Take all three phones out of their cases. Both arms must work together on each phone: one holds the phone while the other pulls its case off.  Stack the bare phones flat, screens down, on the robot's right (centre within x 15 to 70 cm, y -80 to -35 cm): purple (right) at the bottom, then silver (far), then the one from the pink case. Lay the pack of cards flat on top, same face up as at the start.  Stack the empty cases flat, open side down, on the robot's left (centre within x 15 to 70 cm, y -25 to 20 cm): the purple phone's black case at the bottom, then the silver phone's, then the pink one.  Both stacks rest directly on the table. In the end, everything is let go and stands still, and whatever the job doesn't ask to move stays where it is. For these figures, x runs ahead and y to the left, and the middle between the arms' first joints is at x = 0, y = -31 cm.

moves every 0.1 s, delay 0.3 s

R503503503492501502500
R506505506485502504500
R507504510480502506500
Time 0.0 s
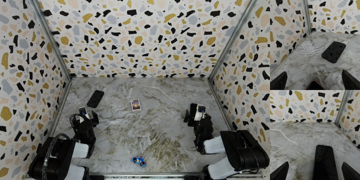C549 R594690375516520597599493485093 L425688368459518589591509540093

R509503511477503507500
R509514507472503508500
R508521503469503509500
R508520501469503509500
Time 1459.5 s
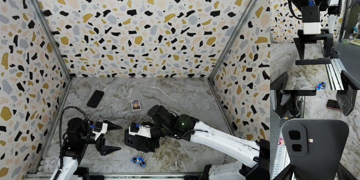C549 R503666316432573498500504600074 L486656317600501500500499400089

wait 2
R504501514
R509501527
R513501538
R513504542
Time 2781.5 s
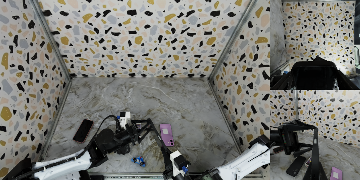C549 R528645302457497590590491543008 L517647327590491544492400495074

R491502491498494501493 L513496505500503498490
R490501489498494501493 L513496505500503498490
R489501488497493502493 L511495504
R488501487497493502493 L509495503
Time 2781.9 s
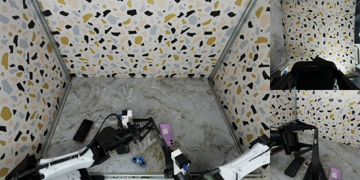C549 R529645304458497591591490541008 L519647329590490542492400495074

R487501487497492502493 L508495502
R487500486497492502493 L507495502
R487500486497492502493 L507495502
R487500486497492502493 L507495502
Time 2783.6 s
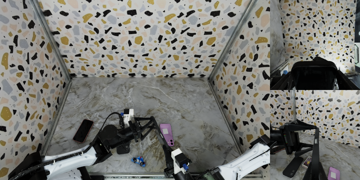C549 R530645304459497591591490540009 L521647330591490540491401495074

R485501484497491502493 L514494506
R484501483497491503492 L512494504
R484501482497490503492 L510494503
R484501482496490503492 L510494502
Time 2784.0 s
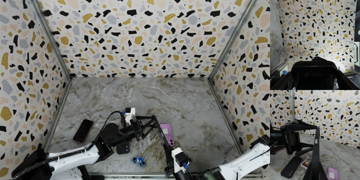C549 R530645305461497592591489539009 L522647332592489538490401494074

R484501482496490503492 L509495502
R484502482496490503492 L509496502
R483502482496490504492 L509496502
R483502482496491504492 L509496502
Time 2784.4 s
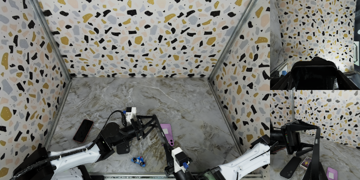C549 R531644306461497592591488539009 L523646332592488537490401494074

R483502482496490503492 L509496502
R483502482496490503492 L509496502
R483502482496490503492 L509496502
R483502482496490503492 L509495502
R483501482496491503492 L509495502
R483501481496491503492 L508495502
R483501482496491503492 L508495502
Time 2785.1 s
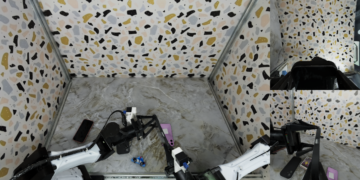C549 R531645306461497592591489539009 L523647332592489537490401494074

R483500481497491503492 L508494502
R483500481497490503492 L508494502
R483500481497491503492 L508494502
R483500481497491503492 L508494502
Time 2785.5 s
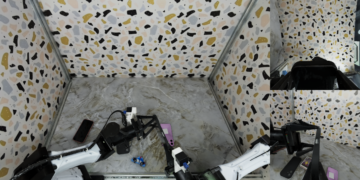C549 R531645306461497592591489539009 L523647332592489537490401494074

R483500481497491503492 L511494503500502499490
R483500481496491503492 L513493504501503499490
R483500482496490503492 L516493505501504499490
R483501481496490503492 L515493505501503498490
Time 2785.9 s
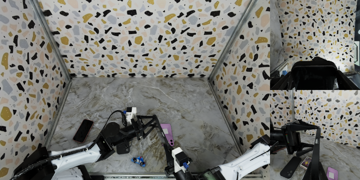C549 R531645306461497592591489539009 L523647332592489537490401494074

R483501481496490503491 L513494504
R483501481496490503491 L510494503
R482500481496490504491 L509494503
R482500481496490504491 L509494503
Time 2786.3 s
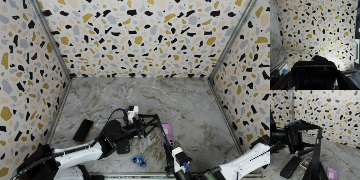C549 R531645306461497592592488539010 L525647333594489533490401494074

R482500481496490504491 L509494503
R482500481496490504491 L509494503
R483500481496490504491 L509494503
R483501481496490504491 L509495503
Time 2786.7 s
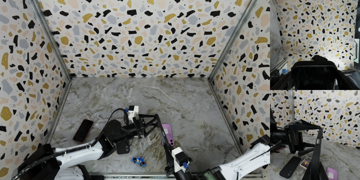C549 R531645306461497592591488539010 L525647333594488533490401494074

R483502481496490504491 L509495503
R483502481496490504491 L509496503
R483502481496490505491 L509496503
R483502481496490505491 L509496503
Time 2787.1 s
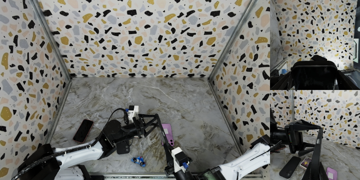C549 R531644306461497592591487538011 L525646333594488533489401494074

R484503481496490505491 L509497503
R484503481496490505491 L509497503
R484503482496490505491 L509497503
R484503481496490505491 L509496503
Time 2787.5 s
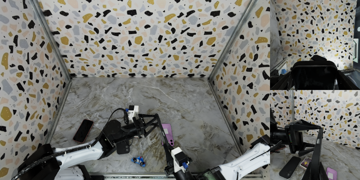C549 R530644306461497592591487538011 L525646333594487533489401494074

R484503481496490505491 L509496503
R484502482496490505491 L509496503
R484502482496490505491 L509496503
R484502482496490505491 L509496503
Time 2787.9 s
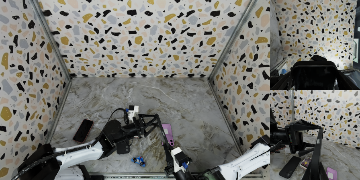C549 R530644306461497592591487538011 L525646333594487533489401494074

R484503482496490505491 L509496503
R484503482496490505490 L509496503
R484503482496490505490 L509496503
R484502482496490505490 L509496503
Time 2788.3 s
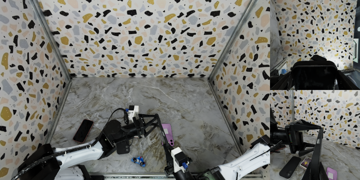C549 R530644306461497592591487538011 L525646333594487533489401494074

R484502482496490505490 L509496503
R484503482496490505490 L512496504500501500490
R484503482496490505490 L514496505500503500490
R484503482496490505490 L517495506500505500490
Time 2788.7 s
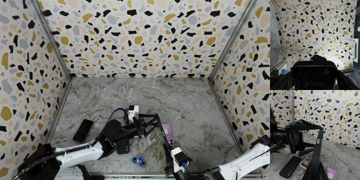C549 R530644305461497592591487538011 L525646333594487533489401494074

R484503482496490505490 L515496505500504500490
R484503481496490504490 L512496504
R484503481496490504490 L510497504
R484503481496490504490 L509497503
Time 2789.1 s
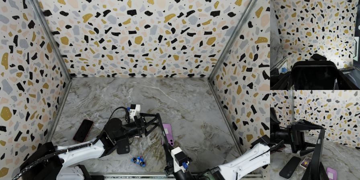C549 R530644306461497592592487538012 L527646333595488529489401494074

R484503481496490504490 L509496503
R484502481496490504490 L509496503
R483501481496490504490 L509495503
R483501481496490504490 L508494503
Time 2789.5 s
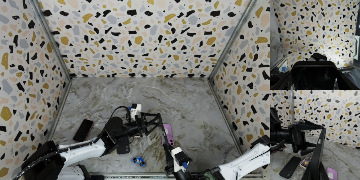C549 R531645306461497592592488538012 L527646333596488527490401494074

R483500481496490503490 L508493503
R483500481496490503490 L508493503
R483499481497490503490 L508493503
R483499481497490503490 L508493503
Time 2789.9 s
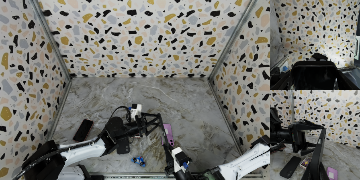C549 R531645306461497592592489538012 L528647334596489527490401494074

R483499481496490503490 L508493503
R483499481497490503490 L508493503
R483499481497490503490 L511492504500501498490
R483499481496490503490 L514492504501504498490
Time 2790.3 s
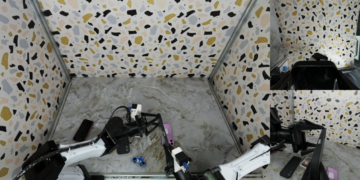C549 R531645306461497592592489538012 L528647334596489527490401494074

R483499481496490503490 L516491505501506498490
R483500481496490503490 L515492505501505498490
R483499481496490503490 L512492504500503498490
R482499480496490503490 L510492504
R482499480497490503490 L508492504
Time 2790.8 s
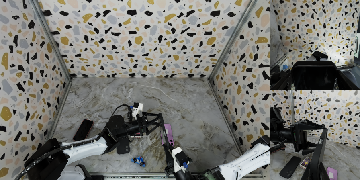C549 R531645306461497592592489538013 L529647334597489522490401494074

R482499480496490503490 L508492504
R482499481496490503490 L508492504
R483499481496490503490 L508492504
R483499481497490503490 L508492504
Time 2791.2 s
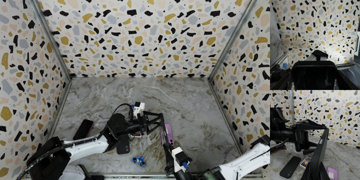C549 R531645306461497592592489538014 L530646334597490520490401494074

R482499481496490503490 L508493504
R482499481496490503490 L508493504
R482499480497490503490 L508492504
R483499480497490503490 L508492504
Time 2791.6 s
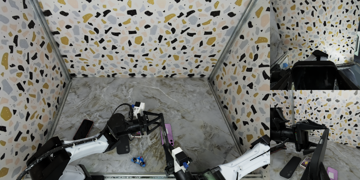C549 R531645306461497592592489539014 L530646334598490519490401494074

R483499481497490503490 L508493504
R483500481496490503490 L508493504
R483500481496490503490 L508493504
R483501481496490504490 L508494504
R483501481496490504490 L508494504
R483501481496490504490 L501495501499495498490
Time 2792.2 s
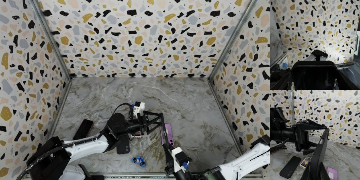C549 R531645306461497592592488538014 L530646334598489519490401494074

R483501481496490504490 L496496499499492498490
R483501481496490504490 L491497498498490498490
R484501481497491503490 L492497498499490498490
R485501484497492503490 L492498499498490498490
R487501487497493503490 L492497501499490498490
R487501487497493502490 L490498500499490498490
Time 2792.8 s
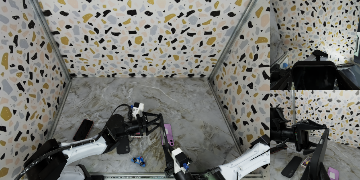C549 R530645304459497591591489540014 L529646333597490521491401494074

R488501488497493502490 L490498500499490498490
R489501489497494502490 L489498500499490497490
R490500490497494502490 L489498500499490497490
R491500492498495502490 L491498501499491497490
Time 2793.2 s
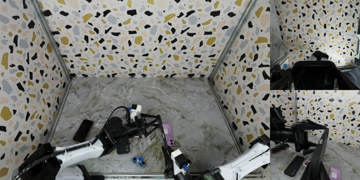C549 R529645303458497590590490542014 L527646331596491526492400495074

R493500494498496501490 L493497504499492497490
R494500496498496501490 L495497505499493497490
R494500496498496501490 L495497505499494497490
R495500496498496501490 L495497505499494497490
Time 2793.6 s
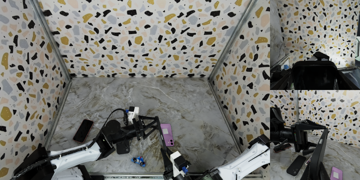C549 R528645302456497590589491544014 L525647330595491529492400495074

R495500496498496501490 L496497505499494497490
R495500496498497501490 L496497506499494497490
R495500497498497501490 L497498506499495497490
R495500497498497502490 L497497506500496498490
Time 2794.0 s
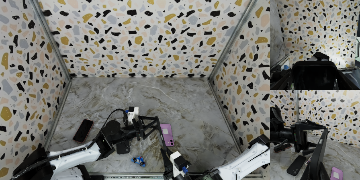C549 R528645302456497590589490544014 L525646330595491530492400495074

R495500497498497502490 L497497506500496498490
R496500497498497502490 L498497506500496498490
R495500497498497502490 L498497505500496498490
R496501497498497502490 L498498506500496498490
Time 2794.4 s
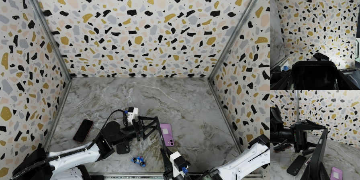C549 R527645302456497590589490544014 L524646329595491531492400495074

R496501497498497502490 L498498506499496498490
R496501497497497502490 L498499506499497498490
R496502497497497502490 L498499506499497499490
R496502497497497502490 L498499506499497499490
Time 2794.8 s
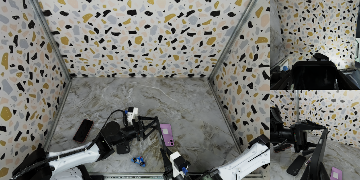C549 R527645301456497590589490544014 L524646329594490532492401495074

R496501497497497502490 L499499505499497499490
R496501497497497502490 L499498505500497498490
R496501497497497502490 L499498505500497498490
R496501497497497502490 L498498505500497498490
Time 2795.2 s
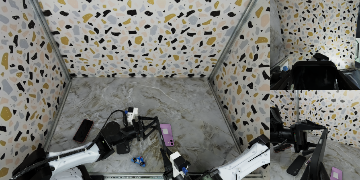C549 R527645301456497590589490544014 L524646329594490532492400495074

R496500497498497502490 L498498505500497498490
R496500497498497502490 L498498505500498498490
R496500497498497502490 L499497505
R496500497498497502490 L499497505
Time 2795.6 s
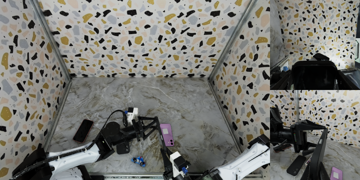C549 R527645302456497590589490544014 L524646329594491532492400495074

R496500497498497502490 L492498500499495498490
R496500497498497502490 L486499496499493499490
R496500497498497502490 L481500494499491499490
R497501499498497501490 L482500495499492499490
L485500494499494499490
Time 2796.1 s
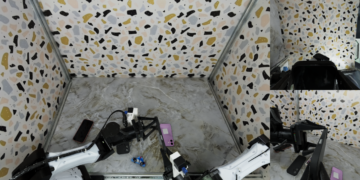C549 R527645301455497589589490544013 L523647329594491534492400495074

R502500502 L490499496500497500490
R503500503 L492499496501497500490
R504501504 L493499496
R504501504 L492501495501497499490
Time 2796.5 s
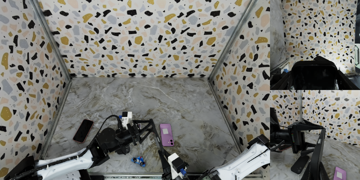C549 R525645300452499588587491548012 L518647327591492542492400497074

R504501504 L491501494
R504500503501503500490 L491500493502498499490
R504499503501503500490 L493499494
R504499503 L496498495
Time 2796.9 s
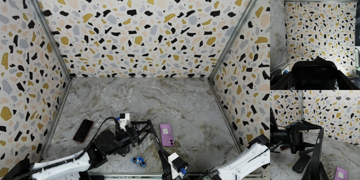C549 R525646300451499587587492549011 L516648326589492546493400497074

R503499502 L499498496
R503499502 L500498496502502500490
R502499501 L500498496502502500490
L500498496502503500490
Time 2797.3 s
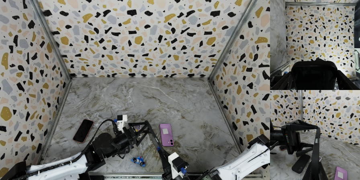C549 R525646300451499587587492549009 L514648326587492548493400497074

L500497496502503499490
L500497496502502499490
R501498500 L500497497502502499490
R500498500 L501496497
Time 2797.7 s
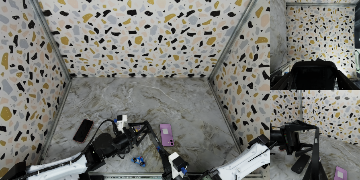C549 R525646300452499587587493548009 L514649326587493549493400497074

R500498500 L501496498
R500498500 L501496498
L501497498
L501497498
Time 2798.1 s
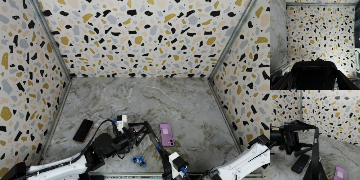C549 R526646300452499588587493548009 L514649325587492549493400497074

L501498498
L501498498
L501498498
L501499498
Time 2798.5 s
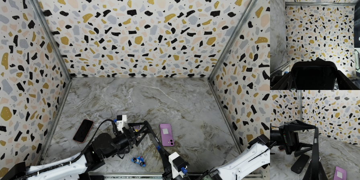C549 R526646300452499588587492548009 L514649325587492548493400497074

L501499498
L501499498
L501499498
L501499498
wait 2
R499500500500500500517
R499500500500500500517
R499500499500499500513
L500511505497497504490
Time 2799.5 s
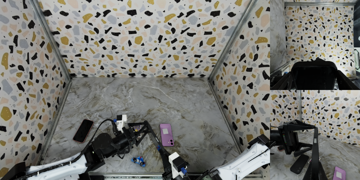C549 R526645300453499588588491547010 L514648325587491548492400496074

L501518508495496506490
L501518508495496506490
R501502501 L501518507495497506490
R501503501 L501517506495497506490
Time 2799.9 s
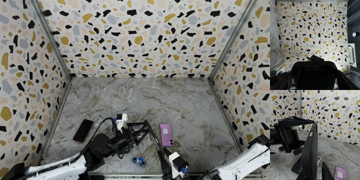C549 R525645300452499588588493548023 L514643323588484544486401492074

R502503501 L501514505496498505490
R501502501 L500509503497499503490
L500504501
hold
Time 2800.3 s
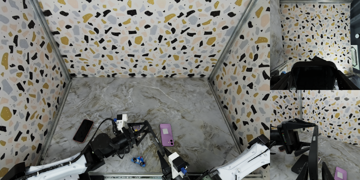C549 R525645300452499588587492548023 L514646324588488546490401494074

L500498499
L500497499
L500497499
L500497500
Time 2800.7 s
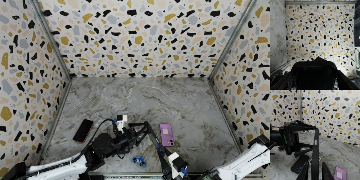C549 R525646300452499588587492548023 L514649325588492547493400496074

L500497500
L500497499
L500497499
L500497499
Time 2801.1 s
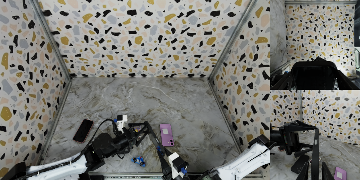C549 R525646300452499588587492548023 L514649325588492547493400496074

L499497500
L501499498
L503501496
L503503495
L504505495
L503508496
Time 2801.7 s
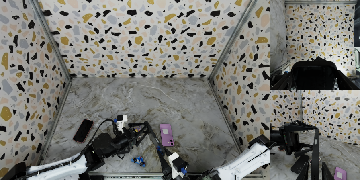C549 R525646300452499588587492548023 L514649325588492547493400496074

L503510496
L502510497
L500507499
L499506501
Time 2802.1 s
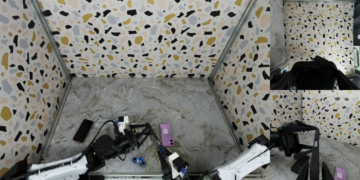C549 R525646300452499588587492548023 L516648323588490546491400496074

L499505501
L499506501
L499506500
L500506500
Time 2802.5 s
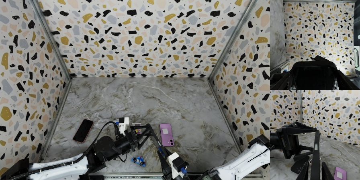C549 R525646300452499588587492548023 L516649322588490546491400496074

L500504500
hold
hold
hold
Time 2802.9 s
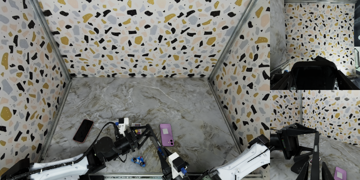C549 R525646300452499588587492548023 L516650322588491547492400496074

hold
hold
hold
R500500500500500500477
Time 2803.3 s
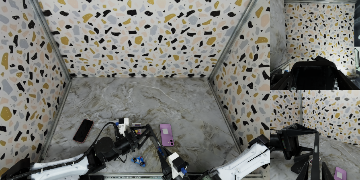C549 R525646300452499588587492548023 L516650322588491547492400496074

R500500500500500500477
R500500500500500500491
R499500499499500501493
R499500499499500501493
